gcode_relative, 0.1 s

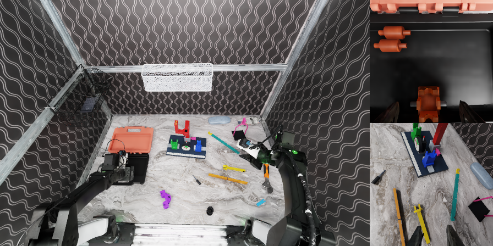R 298 -287 224, 52 54 -66, 84 -47 27, 29. L 279 310 44, 50 1 -87, 1 -100 0, 73. Camera -82 -44 870, 66 4 -75, 3 -100 -3

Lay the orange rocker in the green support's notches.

T1 G91 G1 X0.0 Y0.0 Z0.0 A0.0 B0.0 C0.0 S28.4
T2 G91 G1 X0.8 Y0.5 Z-2.8 A0.0 B0.0 C0.0 S73.2
